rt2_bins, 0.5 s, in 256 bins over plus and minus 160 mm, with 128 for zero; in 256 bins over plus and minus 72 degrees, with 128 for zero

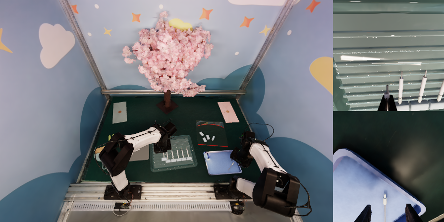R 156 -366 42, 0 -4 -100, -71 -71 3, 46. L 223 84 47, 1 -6 -100, 12 -99 6, 4. Camera -128 66 883, 63 0 -77, 0 -100 0

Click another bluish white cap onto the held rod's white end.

0 128 128 128 128 128 128 132 128 128 129 128 128 128 252
